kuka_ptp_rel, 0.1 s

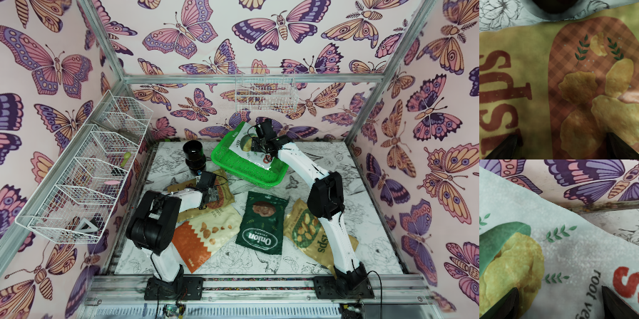R joints 30 137 132 -42 20 27, 569 -45 162, 71 4 -70, -4 -99 -10, 75. L joints -18 101 49 -9 -18 -27, 378 236 19, 53 14 -84, 24 -97 -1, 72. Camera -118 67 883, 64 0 -77, 0 -100 0

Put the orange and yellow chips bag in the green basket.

R: PTP_REL {A1 0.29, A2 1.99, A3 0.97, A4 -0.13, A5 0.07, A6 0.33}
R: GRIP(72.5)
L: PTP_REL {A1 -0.01, A2 0.01, A3 -0.01, A4 0.21, A5 -0.13, A6 0.06}
L: GRIP(66.3)
